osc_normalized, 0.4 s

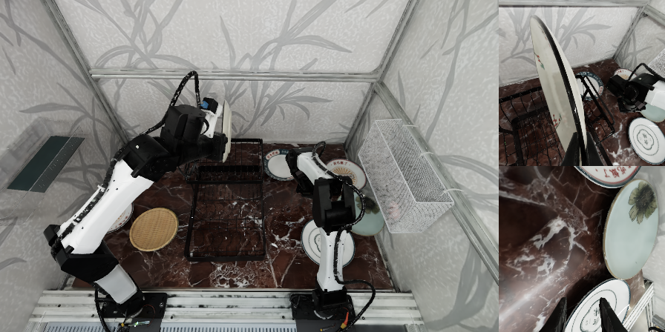R 374 -343 81, -10 -57 -81, -38 -74 56, 31. L 348 13 419, 74 -46 -49, -44 -88 18, 6. Camera -128 -59 883, 64 0 -77, 1 -100 1

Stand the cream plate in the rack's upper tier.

[-0.018, -0.005, -0.014, -0.010, 0.037, 0.008, 0.36, 0.002, 0.001, 0.001, 0.006, 0.003, 0.003, 1.00]
